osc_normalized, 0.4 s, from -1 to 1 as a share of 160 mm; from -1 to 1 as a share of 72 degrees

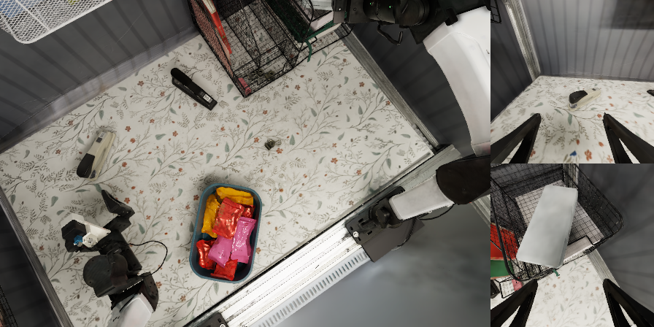R 459 -443 268, 60 -30 -74, -46 -89 -1, 88. L 431 309 128, 98 11 -15, 11 -99 -1, 88. Camera 231 -6 774, 13 -9 -99, -55 -84 0

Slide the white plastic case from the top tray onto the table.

[0.001, -0.001, 0.003, -0.003, 0.004, 0.004, -1.00, 0.000, 0.000, 0.000, 0.000, 0.000, 0.000, -1.00]
